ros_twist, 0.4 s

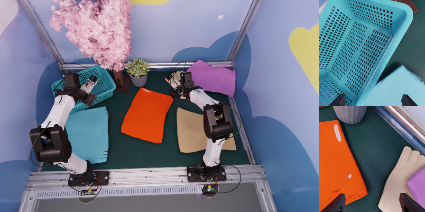R 486 -163 125, 64 33 -70, 65 -72 25, 75. L 414 328 175, 59 -2 -80, -46 -83 -32, 75. Camera -189 -40 984, 54 -3 -84, -4 -100 1

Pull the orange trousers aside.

right_twist: {linear: {x: 0.101, y: 0.167, z: -0.074}, angular: {x: -0.27, y: 0.15, z: 0.67}}
right_gripper: {position: 0.075}
left_twist: {linear: {x: 0.060, y: 0.029, z: -0.015}, angular: {x: 0.44, y: 0.53, z: -0.47}}
left_gripper: {position: 0.075}
